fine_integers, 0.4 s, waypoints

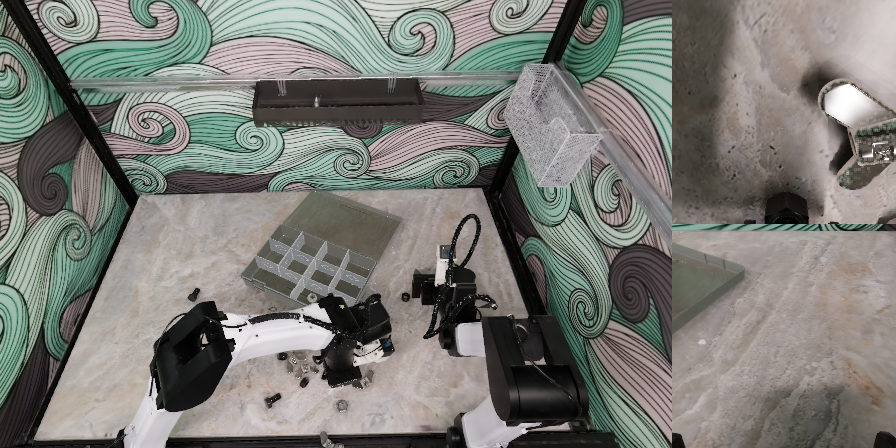R 387 -309 76, 90 -2 -44, -2 -100 1, 93. L 170 -68 21, 0 -1 -100, -97 -25 0, 36. Camera -131 -66 881, 65 0 -76, -2 -100 -2
38703,-30892,7599,26556,-150,16466,9260,16972,-6755,2126,24759,-19221,36,3615

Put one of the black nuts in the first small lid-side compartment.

38716,-30890,7624,26549,-150,16478,9260,17077,-6749,1420,24785,-19401,-286,3206
